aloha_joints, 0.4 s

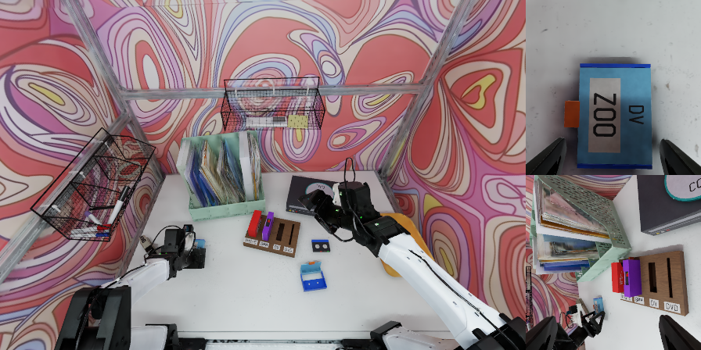R joints 22 72 62 -27 -14 60, 339 -124 254, 64 53 -56, -19 -59 -78, 86. L joints 0 78 29 -11 1 2, 290 302 21, 49 -1 -87, -2 -100 0, 81. Camera -89 3 843, 70 3 -71, 1 -100 -3
[0.007, 1.364, 0.503, -0.201, 0.011, 0.031, 0.90, 0.381, 1.248, 1.079, -0.463, -0.238, 1.052, 0.96]

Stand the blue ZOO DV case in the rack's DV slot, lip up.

[0.007, 1.372, 0.503, -0.197, 0.018, 0.031, 0.91, 0.381, 1.248, 1.079, -0.463, -0.238, 1.052, 0.96]
